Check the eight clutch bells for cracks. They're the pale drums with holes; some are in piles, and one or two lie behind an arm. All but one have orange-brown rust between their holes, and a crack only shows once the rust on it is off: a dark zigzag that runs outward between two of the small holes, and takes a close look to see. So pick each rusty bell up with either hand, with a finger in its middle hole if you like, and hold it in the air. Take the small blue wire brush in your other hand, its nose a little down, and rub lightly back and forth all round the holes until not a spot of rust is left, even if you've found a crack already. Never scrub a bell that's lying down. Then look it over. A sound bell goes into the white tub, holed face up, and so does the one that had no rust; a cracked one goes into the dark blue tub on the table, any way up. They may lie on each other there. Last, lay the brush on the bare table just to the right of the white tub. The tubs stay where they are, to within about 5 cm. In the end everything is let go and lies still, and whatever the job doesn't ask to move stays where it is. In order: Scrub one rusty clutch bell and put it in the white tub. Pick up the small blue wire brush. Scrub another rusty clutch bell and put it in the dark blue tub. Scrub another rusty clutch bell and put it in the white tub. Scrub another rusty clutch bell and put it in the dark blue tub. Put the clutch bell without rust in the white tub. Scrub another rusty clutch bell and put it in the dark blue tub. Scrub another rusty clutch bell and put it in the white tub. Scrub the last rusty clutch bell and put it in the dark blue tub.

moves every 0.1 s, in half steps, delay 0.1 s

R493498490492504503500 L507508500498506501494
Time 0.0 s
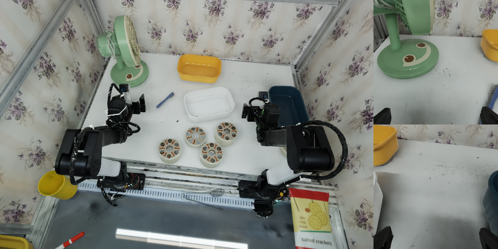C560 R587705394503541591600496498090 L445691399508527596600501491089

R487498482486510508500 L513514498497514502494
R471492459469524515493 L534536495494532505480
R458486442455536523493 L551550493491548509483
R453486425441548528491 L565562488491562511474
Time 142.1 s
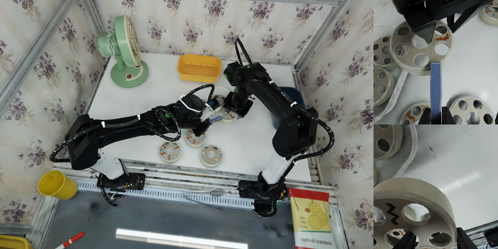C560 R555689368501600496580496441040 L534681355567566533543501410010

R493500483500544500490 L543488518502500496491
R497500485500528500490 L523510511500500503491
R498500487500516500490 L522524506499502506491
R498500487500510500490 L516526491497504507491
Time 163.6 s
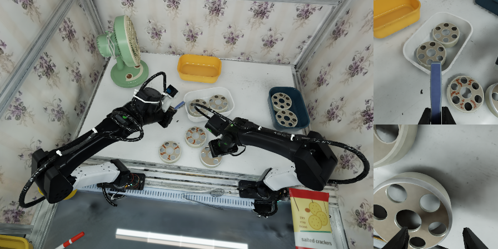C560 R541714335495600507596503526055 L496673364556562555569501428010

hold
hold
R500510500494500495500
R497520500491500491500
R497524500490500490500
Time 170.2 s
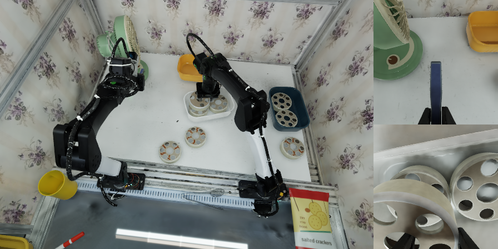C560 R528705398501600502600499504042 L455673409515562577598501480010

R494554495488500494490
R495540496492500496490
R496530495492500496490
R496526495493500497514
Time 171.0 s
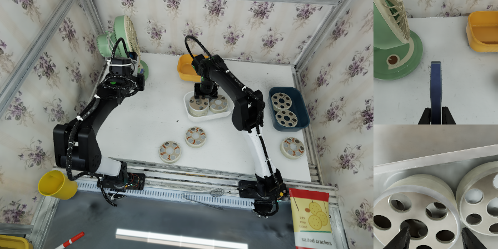C560 R526708401499600503600501504053 L455673409515562577598501480010

R510540480487500489500
R512520482489500491500
R512502482490500493500
R498460470496490495500
R484420460502482499500
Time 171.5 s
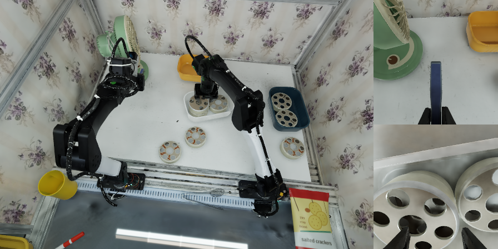C560 R526707399500600501600500505053 L455673409515562577598501480010

R453434418500454497500
R427448382499432496500
R414472357498416494500
R405492361500410497500
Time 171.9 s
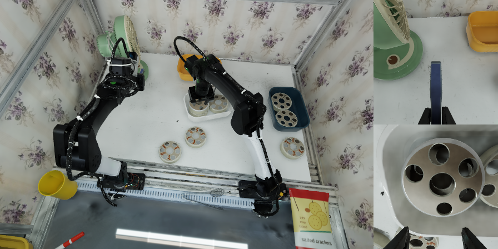C560 R518699386501600500596499527053 L455673409515562577598501480010

R408506372504408499500
R409508381507410503500
R408504382509410506504
R405500381510410507500
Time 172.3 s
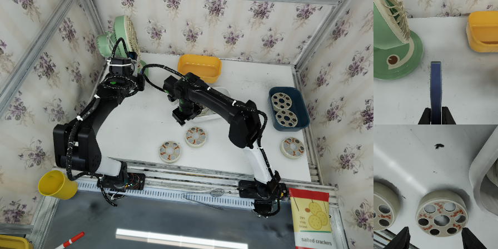C560 R503701363503600500573498568053 L455673409515562577598501480010

R420518400509422509500
R434538419507434507500
R465552459504460505500
R483554490504480505500
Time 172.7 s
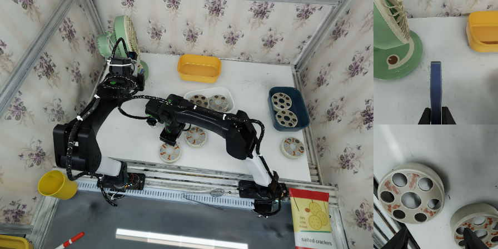C560 R491705345500600503540497591056 L455673409515562577598501480010

R492542506504492505500
R493532507504496505500
R493516507504498505500
R496508505
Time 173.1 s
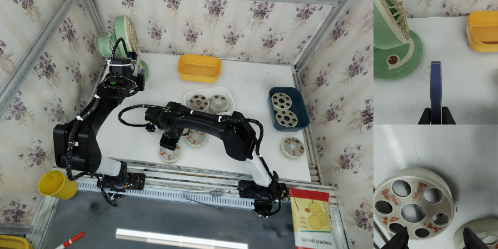C560 R490712344499600504535497593056 L455673409515562577598501480010

R500504503
R503504500
R506504501
R506504501
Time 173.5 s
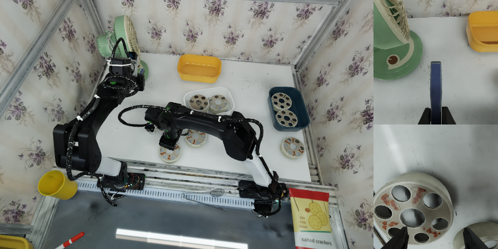C560 R489712344498600505535497593056 L455673409515562577598501480010

R506502501
hold
hold
R500496503
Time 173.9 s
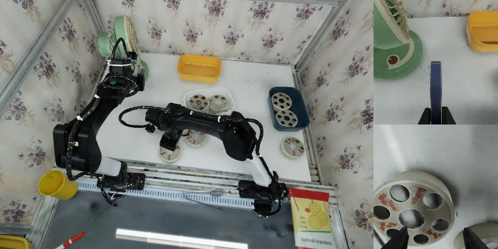C560 R490713344498600504535497594056 L455673409515562577598501480010

R500494503
R500494503
R500494503
R498494501
R498496501
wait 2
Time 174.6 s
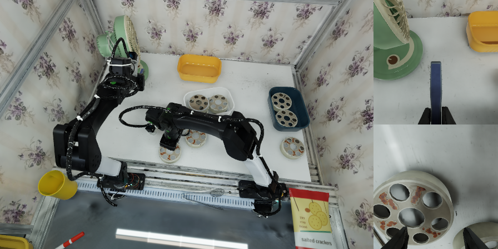C560 R490713344498600504535497594056 L455673409515562577598501480010

hold
R503518500498500497500
R506536501495500494500
R506542501496500491500
R506548501495500489500
R506554498493498487500
R505554496493498487500
R503548498495500489500
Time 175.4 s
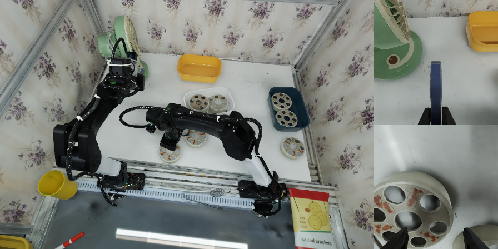C560 R490715344500600504535497594056 L455673409515562577598501480010

R502540499496500491500
R500534500495500494500
R500532500495500494500
R500530500496500495500
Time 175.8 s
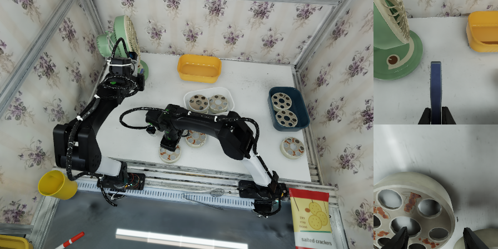C560 R490717344501600503535497594056 L455673409515562577598501480010

R502530499496500495500
R502532499497500492500
R502528499496500495500
R502518499
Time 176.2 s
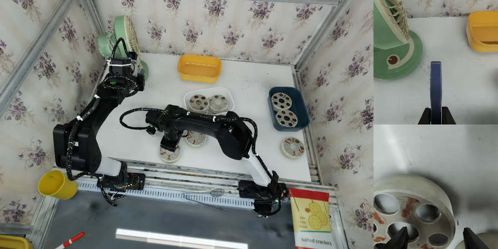C560 R490719344503600502535497594056 L455673409515562577598501480010

R502504499
hold
hold
R502498499500500500460
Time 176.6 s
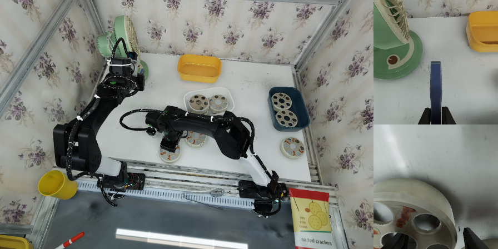C560 R490721345503600502535497594056 L455673409515562577598501480010

R503498498499500498460
R504498499500500497460
R504498499500500497460
R503498498500500497460
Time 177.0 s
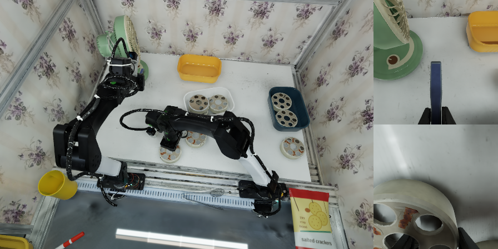C560 R490721344503600501535498594042 L455673409515562577598501480010

R503484498
R504468499
R504426499
R500386500
R514358509 L515502489498506501491
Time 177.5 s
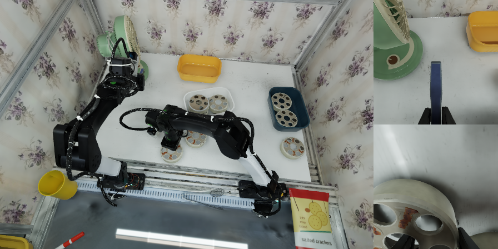C560 R491718345506600501535497594042 L455673409515562577598501480010

R536348519500504507490 L530502481498512501491
R593386537498508501490 L571504454500524500491
R636402552498512501490 L605504430500536500491
R656412565502512506490 L628510408500546500491
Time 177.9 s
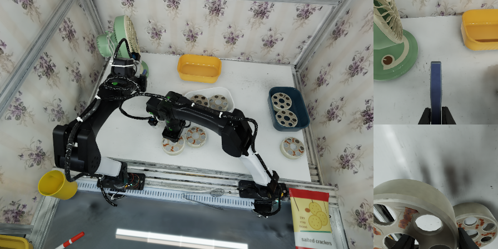C560 R497705350507600500538497593042 L461673406520562576597501474010

R657422567503510508490 L634516401498548501491
R644432566505508511490 L634524401497548502491
R636442565505506511490 L634528401495548504491
R631446566507504510490 L629528402495546504491
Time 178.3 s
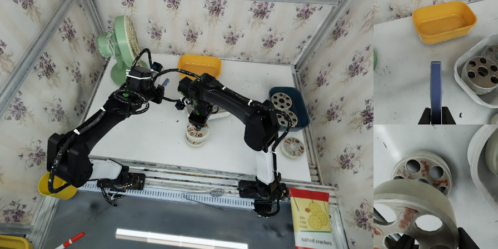C560 R525698362509600497548498588042 L484672391540560569586501449010

R628446568507504510490 L628526403497546502491
R613448557509502509490 L624524406497544502491
R598450543507500507490 L622524410497542502491
R565452525507496507490 L608524427498536501491
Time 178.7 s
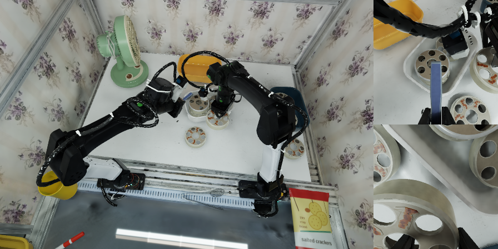C560 R547696375507600497555499583042 L507674373557562554568501427010

R538450512507494507490 L597512443500530500491
R513450501509492509490 L569496465502520496491
R500452497509494509490 L554488479504514495491
R495452496509496509490 L530490491504508495491
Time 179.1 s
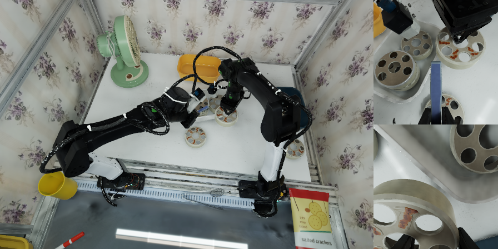C560 R555696378508600496555499584042 L520677363563564543555501417010

R492452496509498509490 L519496496502504496491
R492452496509498509490 L513498501
R492452496509498509490 L513498501
R492456496509500509490 L512498499
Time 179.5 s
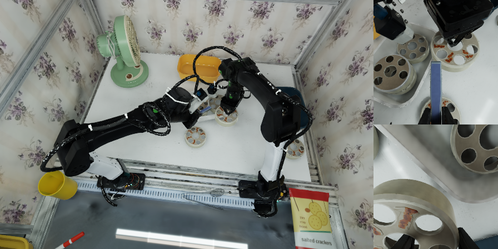C560 R555695378507600497553499585042 L522677362565564542554501416010

R494468495505500506490 L512498499
R495488496 L510496500
R496504498 L506498501
R496510501
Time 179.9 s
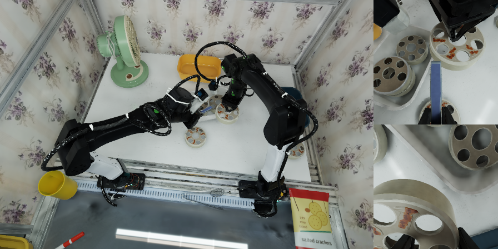C560 R554689377504600501553497585042 L523676362565563542554501416010

R497510502
R498510504
R498508504
R498508504
R498508504 L520506518
R498510504500498500490 L538510536498498504491
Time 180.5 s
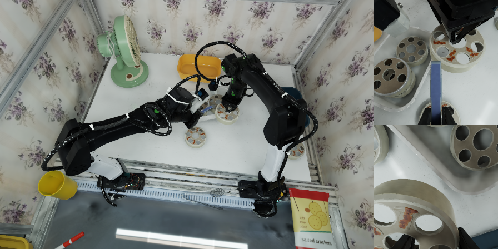C560 R554689377504600500553498585042 L523676363566562542554501416010

R498510504 L556510541498500504491
R498508504500494500490 L560504536
R498508501 L543504518500502503491
R500506500 L530508508
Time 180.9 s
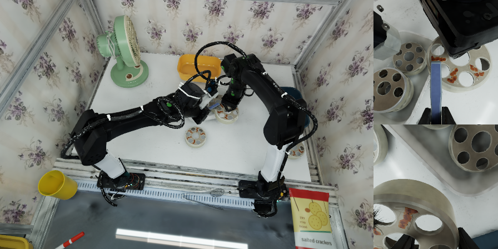C560 R554689378503600501553497585042 L532678368565564541553501415010

R502504499 L514530502495502506491
R500504497 L505550504493500510491
R500504497 L493548510493498510491
L481540514493494510491
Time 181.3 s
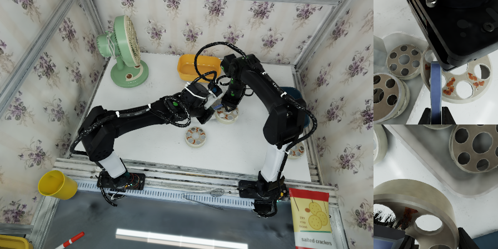C560 R554690378504600501551498586042 L536681369564565540552501415010

L467536516493492510491
L461534518493492510491
L467508506496494505491
L479482491502500499491
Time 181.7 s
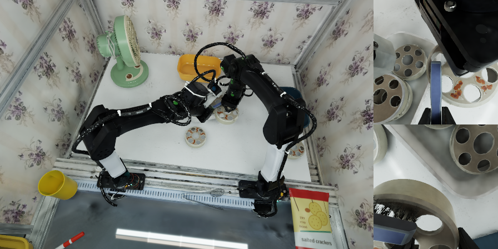C560 R554690378504600500551498586042 L535682372563565541554501416010

L494490475501504502491
L503500466498508504491
L496530478494504509491
L484552494491500514491
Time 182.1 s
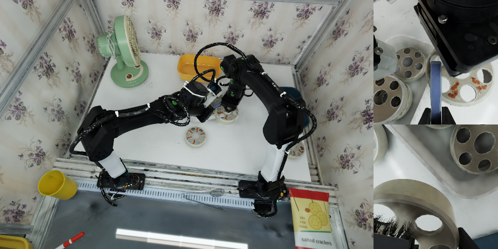C560 R554690378504600500551498586042 L536679370565564541553501415010

L468550511491494514491
L459546515492492513491
L458526510494492509491
L464510504496494505491
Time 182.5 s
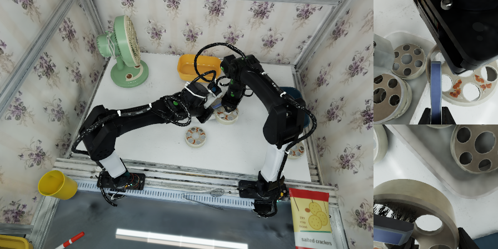C560 R554691378504600500551498586042 L535682371563566541554501416010

L469488495501498502491
R500496500 L471468491503498498491
R505496496500518500490 L480470465503504498491
R508496494500536500490 L488484439502512499491
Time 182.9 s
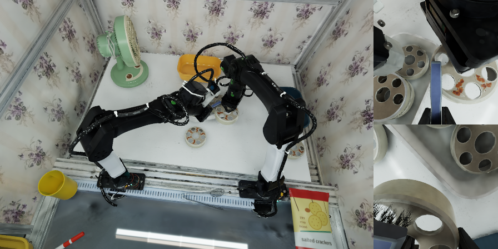C560 R554691378504600500551498586042 L534679371565564542554501416010

R510496493500540500490 L498510442498512504491
R507496493500534500490 L506528454496512508491
R504492502506524501490 L509542469491510511491
R500492510507518503490 L507560475488508514491
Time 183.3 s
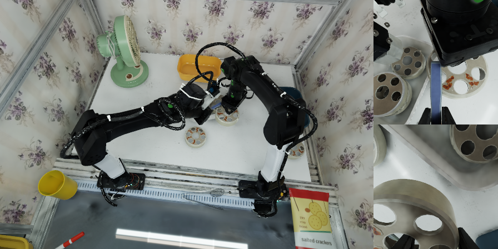C560 R555691375505600496562500578042 L533677367565563543553502415010

R498492511510512503490 L494564475488508514491
R498492511510508503490 L481554477489506513491
R498492511507506503490 L466536480491502509491
R500492507504504502490 L457526482495500506491
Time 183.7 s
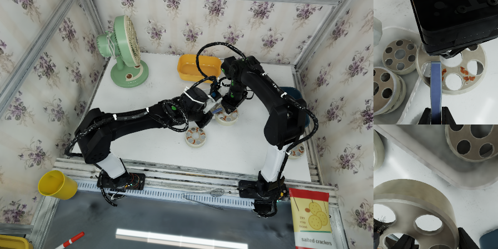C560 R555691376505600497566499575042 L534682365564566539551501414010

R499492506 L467500482497502502491
R499492506 L483474483500504497491
R501492504 L505482489500504500491
R500496503 L521496495500506503491
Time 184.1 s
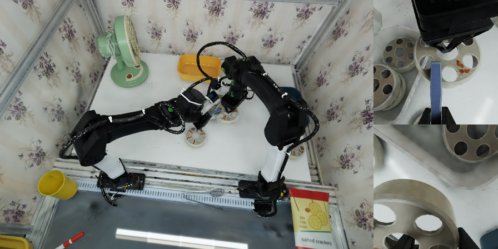C560 R555691376504600499567498574042 L532681363565565539551501414010

L508518497496504508491
L490550497492502513491
L465550493491498514491
L452542488494498512491
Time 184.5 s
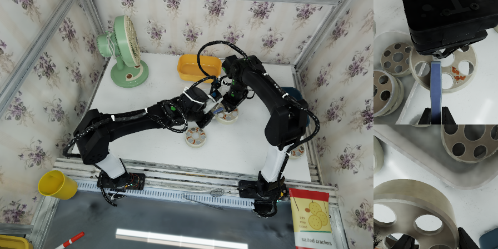C560 R555690377504600500568497574042 L535681364566565538550501413010

L455524486496498508491
L458514486496498508491
L467492489498498504491
R500504497 L475472493502500499491
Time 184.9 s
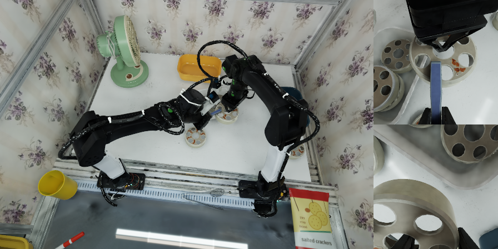C560 R555690377503600500568498574042 L533681362566565538550501413010

R506504491499530498490 L469474481
R511504485499562498490 L463482470503504498491
R515506477499588498490 L461496456502506499491
R518504470499602498490 L463512448500508503491
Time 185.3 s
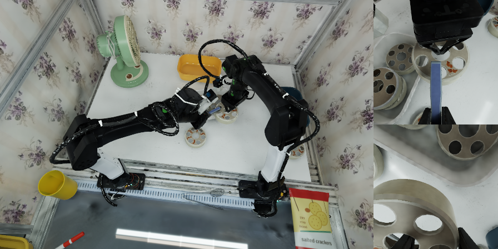C560 R555690376504600499577498563042 L530676360568561540550501413010

R514500478502578499490 L475514459498508504491
R510496490503552500490 L482512476498504504491
R506500495503528500490 L483514490
R506502498503516500490 L484518492497500507491
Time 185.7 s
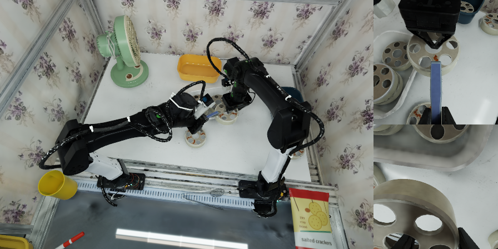C560 R556690373504600497594497534042 L528675356570560538547501412010

R505502496503508500490 L484518492497502507491
R505502496503506500490 L484518492497502507491
L484516492
L489508495
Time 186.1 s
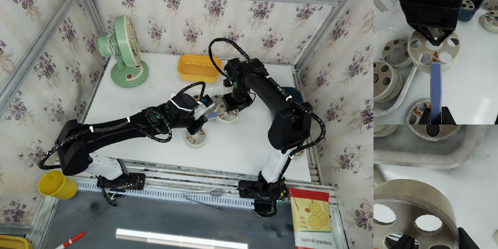C560 R556690373504600496596497529042 L527676355569562537547501412010

R499500506 L495502496
hold
hold
hold
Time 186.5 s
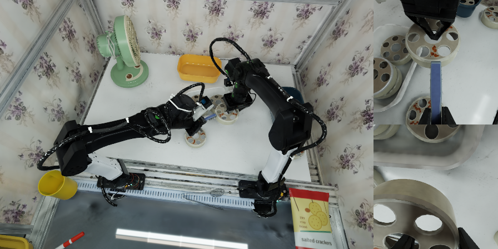C560 R556690373503600498596497528042 L526677354569563537546501411010

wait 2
L528500519
L555502539498498501491
L562506542498498504491
L556508536
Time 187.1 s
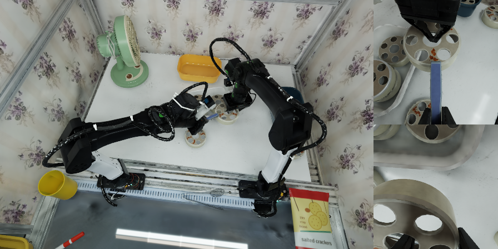C560 R556690373503600498596497528042 L530679356568564536546501411010

L531522522498498504491
L519534516496498508491
L507532507497498507491
L492534499496498508491
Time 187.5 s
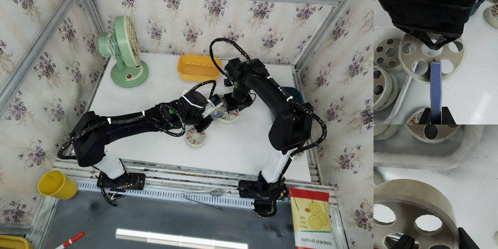C560 R557690373504600498596497528042 L534681359566566535546501411010

L479532491496498508491
L469532485496498508491
L479506491498498504491
L492480499502498499491
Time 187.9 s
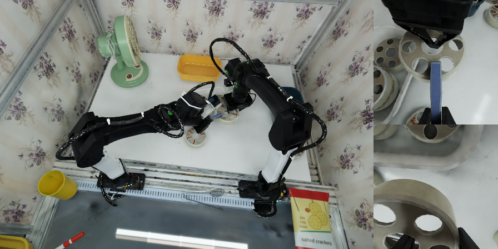C560 R557690373504600498596497528042 L533682358567565535546501411010

L511486512500498500491
L528494522498498501491
L522514516496498505491
L506540508494498509491
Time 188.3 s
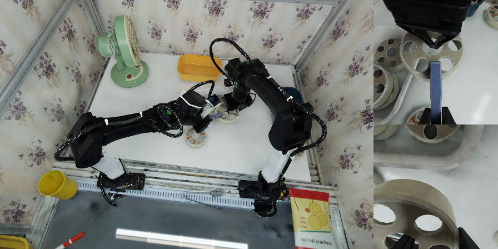C560 R557690373504600498596497528042 L534680359567566535546501411010

L483540493494498509491
L471532487496498508491
L469520485496498505491
L475510489496498505491
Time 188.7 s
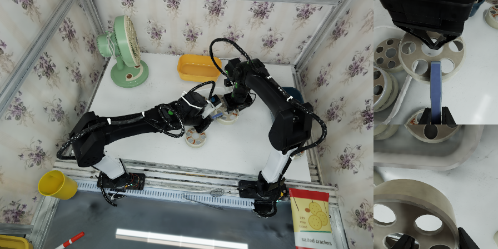C560 R557690373504600498596497528042 L533682358567565535546501411010

L486488495500498500491
L492468499504498495491
R501498492500528500490 L504470495504500495491
R503498483500558500490 L515476494502502496491
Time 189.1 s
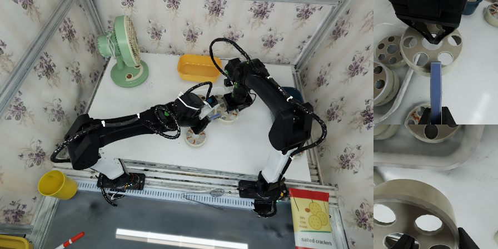C560 R557690373503600498596497527042 L531680357567565536546501411010

R502498476500584500490 L525488494502504499491
R503498470500598500490 L534490495
R499498468502604499490 L538492498502504499491
R493498470502606499490 L537498500
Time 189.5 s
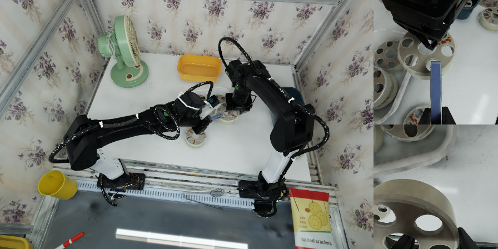C560 R557690371503600496600497492042 L533678355569564534544501410010

R489500474502608499490 L536498506500502500491
R488500477502610499490 L536494509
R492500481503590498490 L531500512
R495500486503570498490 L525508511498500501491
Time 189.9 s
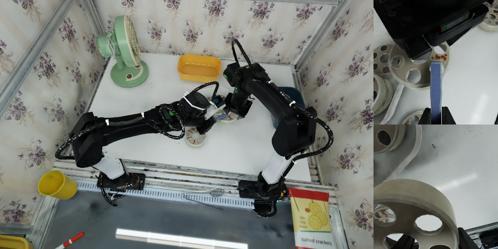C560 R555690367501600494584496446042 L537678355569564533542501409010

R498500494503544498490 L521528509497500507491
R500500497505526496490 L521542509494500509491
R504500499505514496490 L516538498496502508491
R503500500505508496490 L509536486496504508491
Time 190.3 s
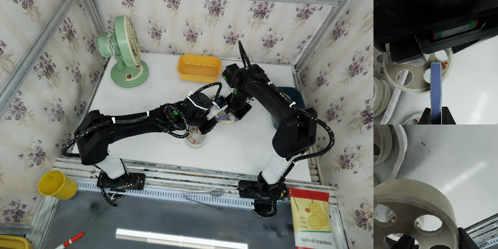C560 R554690366500600493570495429042 L539681356568566532542501409010

R503498500506504498490 L501534474494504509491
R503498500506504498490 L498534467495506511491
R504498502506502498490 L494508482500502503491
R502496506506502498490 L490480497502498496491
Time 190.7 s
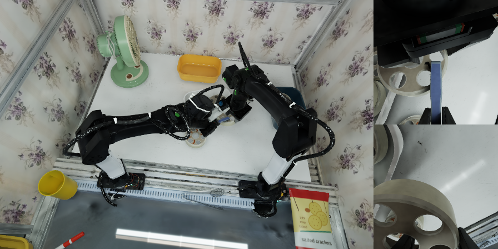C560 R554691365500600492569494428042 L540682354569566531540501408010

R501496509506500498490 L490488517500494500491
R503498508 L496500532498492501491
R504502505 L501524519496496508491
R502502503 L505540506494498509491
